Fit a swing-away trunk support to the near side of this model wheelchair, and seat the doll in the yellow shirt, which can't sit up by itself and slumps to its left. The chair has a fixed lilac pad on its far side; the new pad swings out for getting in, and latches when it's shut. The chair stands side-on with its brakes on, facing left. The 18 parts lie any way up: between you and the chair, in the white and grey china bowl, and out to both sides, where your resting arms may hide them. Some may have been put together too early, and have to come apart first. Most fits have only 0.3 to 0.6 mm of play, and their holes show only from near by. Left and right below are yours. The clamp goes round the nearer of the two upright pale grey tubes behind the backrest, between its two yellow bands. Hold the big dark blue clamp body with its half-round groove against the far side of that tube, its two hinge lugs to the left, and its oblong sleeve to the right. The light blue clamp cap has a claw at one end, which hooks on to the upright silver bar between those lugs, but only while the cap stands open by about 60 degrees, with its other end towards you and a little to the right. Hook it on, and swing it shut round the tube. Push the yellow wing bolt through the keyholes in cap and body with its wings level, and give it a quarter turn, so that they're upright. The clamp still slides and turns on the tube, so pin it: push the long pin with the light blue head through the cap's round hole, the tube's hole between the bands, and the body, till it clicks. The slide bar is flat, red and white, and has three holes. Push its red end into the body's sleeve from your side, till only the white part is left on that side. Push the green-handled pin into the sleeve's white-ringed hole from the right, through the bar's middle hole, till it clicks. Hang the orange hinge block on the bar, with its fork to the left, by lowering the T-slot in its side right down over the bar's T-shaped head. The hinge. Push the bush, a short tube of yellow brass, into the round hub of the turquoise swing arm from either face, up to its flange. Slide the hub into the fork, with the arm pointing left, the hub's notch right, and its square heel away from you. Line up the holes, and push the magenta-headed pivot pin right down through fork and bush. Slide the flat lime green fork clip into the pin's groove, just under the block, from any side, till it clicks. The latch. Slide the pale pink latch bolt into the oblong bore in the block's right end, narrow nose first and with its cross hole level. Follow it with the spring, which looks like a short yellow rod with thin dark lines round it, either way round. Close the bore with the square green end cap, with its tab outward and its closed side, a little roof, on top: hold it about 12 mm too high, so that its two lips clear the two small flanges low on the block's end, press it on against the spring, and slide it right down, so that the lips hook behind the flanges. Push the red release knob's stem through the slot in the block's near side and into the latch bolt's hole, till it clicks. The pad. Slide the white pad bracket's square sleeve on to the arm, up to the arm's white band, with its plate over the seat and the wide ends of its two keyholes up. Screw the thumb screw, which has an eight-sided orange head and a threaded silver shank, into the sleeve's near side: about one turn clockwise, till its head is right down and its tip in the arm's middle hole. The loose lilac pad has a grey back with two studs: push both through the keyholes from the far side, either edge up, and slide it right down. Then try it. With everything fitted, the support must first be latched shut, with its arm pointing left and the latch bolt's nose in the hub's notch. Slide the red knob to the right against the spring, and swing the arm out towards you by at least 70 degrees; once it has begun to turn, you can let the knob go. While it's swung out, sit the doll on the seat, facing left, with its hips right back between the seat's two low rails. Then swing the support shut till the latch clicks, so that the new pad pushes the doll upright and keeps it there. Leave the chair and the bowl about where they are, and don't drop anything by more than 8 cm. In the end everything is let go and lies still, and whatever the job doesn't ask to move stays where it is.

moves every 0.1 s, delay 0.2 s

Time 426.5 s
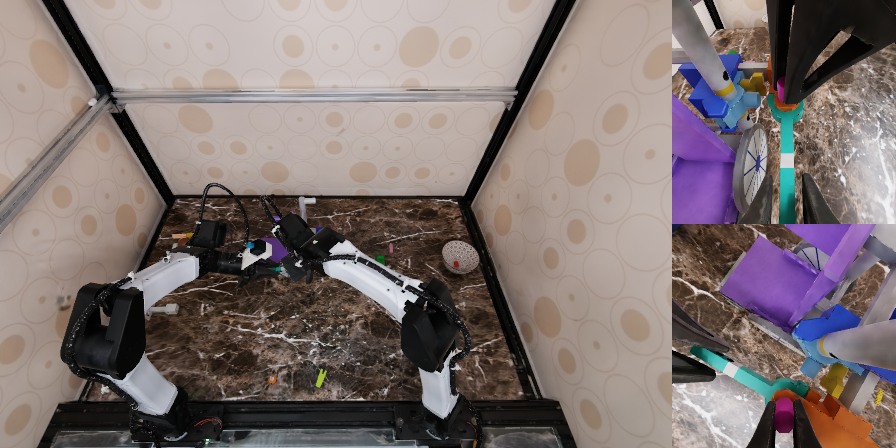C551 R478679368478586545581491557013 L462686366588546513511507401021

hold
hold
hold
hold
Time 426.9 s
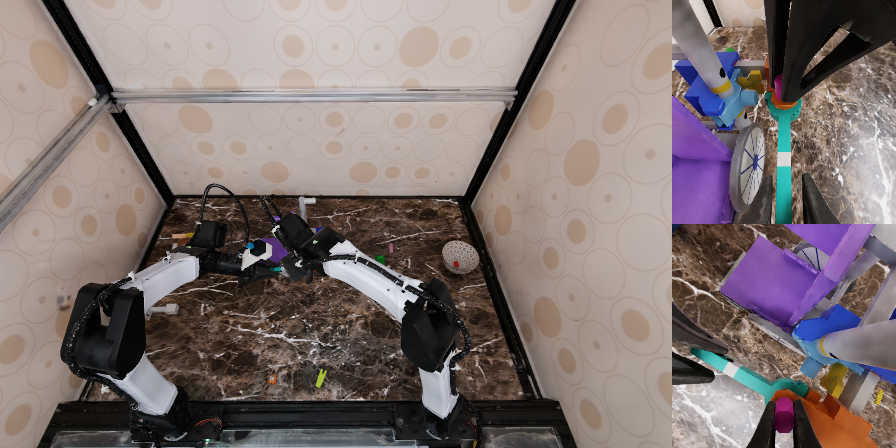C551 R478679368478586545581491557013 L462686366588546512511506401021

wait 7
R501499499499500500514
R500499500500500500508
hold
R496497501
R497497502
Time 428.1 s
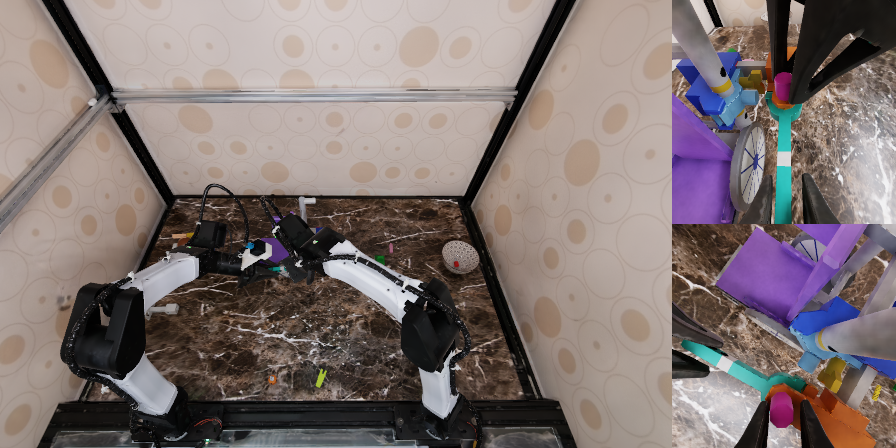C551 R479680367480587544581490557023 L462686366588546512511506401021

R497497502
R497497502
R496497501
R496497501
R497497501
R497497502
R497497502
R497497501
R497497501
R498498501
R498498501
hold
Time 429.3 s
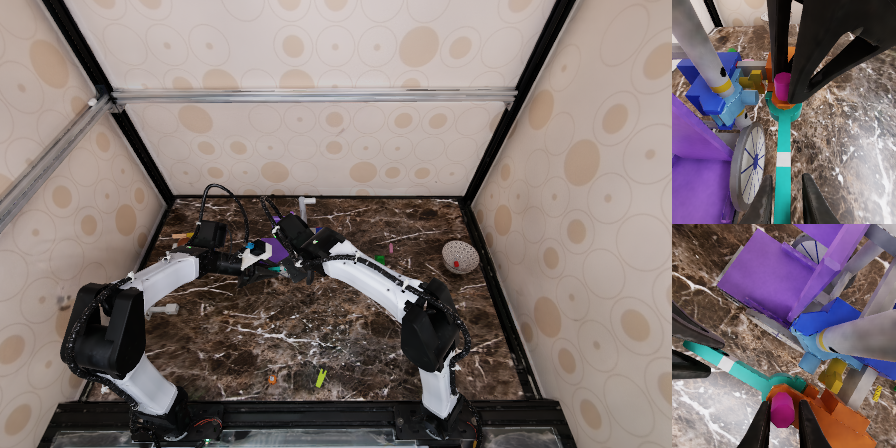C551 R478680367479587545581490557022 L462686366588546512511506401021

hold
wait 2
R504488493 L490494498
R507476487 L480489497
R529467483501504501500 L485484485492499505500
